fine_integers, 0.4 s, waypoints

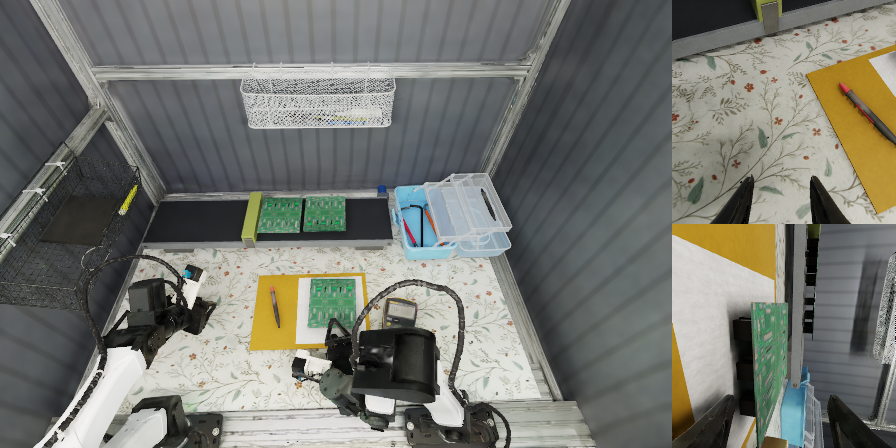R 209 -51 57, 96 19 -19, 19 -1 98, 65. L 266 274 113, 66 -25 -71, -35 -94 0, 37. Camera -118 -56 891, 63 -1 -78, -3 -100 -1
20863,-5080,5661,12745,14789,12690,6507,26634,27358,11279,27426,-4983,11305,3711

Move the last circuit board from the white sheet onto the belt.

22121,-4161,5845,12544,15054,12966,6550,26640,27359,11290,27402,-5005,11310,3796
